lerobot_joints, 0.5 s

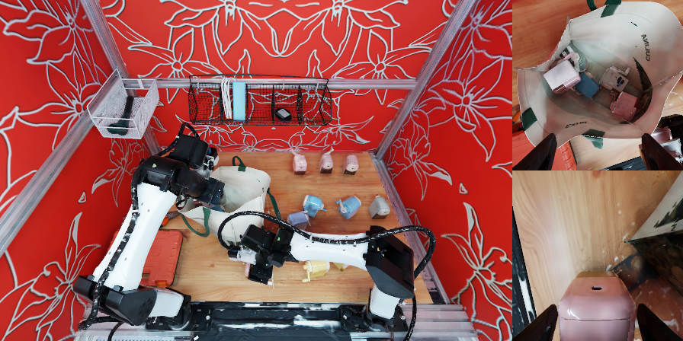R joints 67 104 70 -37 -5 -13, 142 70 59, 4 34 -94, 99 -16 -1, 74. L joints -16 79 99 -81 0 2, 280 209 303, 43 -16 -89, -33 -94 1, 79. Camera -135 67 880, 65 0 -76, 0 -100 0
{"right_j1.pos": 66.9, "right_j2.pos": 104.5, "right_j3.pos": 70.1, "right_j4.pos": -36.7, "right_j5.pos": -4.9, "right_j6.pos": -13.2, "right_grip.pos": 81, "left_j1.pos": -16.2, "left_j2.pos": 79.2, "left_j3.pos": 98.5, "left_j4.pos": -81.3, "left_j5.pos": 0.4, "left_j6.pos": 2.1, "left_grip.pos": 86}

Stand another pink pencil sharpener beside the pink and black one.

{"right_j1.pos": 66.9, "right_j2.pos": 104.5, "right_j3.pos": 68.4, "right_j4.pos": -35.7, "right_j5.pos": -4.6, "right_j6.pos": -13.1, "right_grip.pos": 82, "left_j1.pos": -16.2, "left_j2.pos": 79.2, "left_j3.pos": 98.5, "left_j4.pos": -81.3, "left_j5.pos": 0.4, "left_j6.pos": 2.1, "left_grip.pos": 87}
